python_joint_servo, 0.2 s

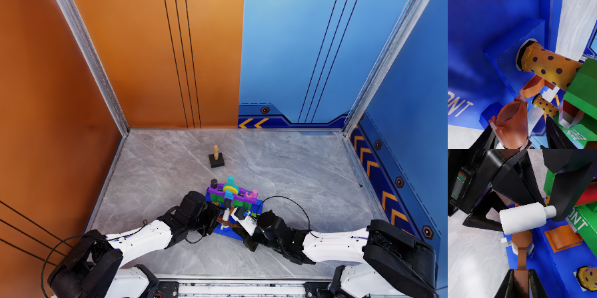R joints 59 83 25 25 0 1, 193 12 72, 44 71 -54, 85 -53 0, 14. L joints -36 74 26 5 13 -94, 240 75 68, 44 -61 -66, 59 -36 72, 52. Camera -135 49 872, 66 1 -75, 1 -100 -1
right.servo_j([1.026, 1.448, 0.434, 0.440, -0.006, 0.016])
right.gripper.move(0.014)
left.servo_j([-0.632, 1.300, 0.457, 0.094, 0.228, -1.647])
left.gripper.move(0.052)

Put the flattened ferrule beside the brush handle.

right.gripper.move(0.011)
left.servo_j([-0.635, 1.303, 0.435, 0.110, 0.225, -1.663])
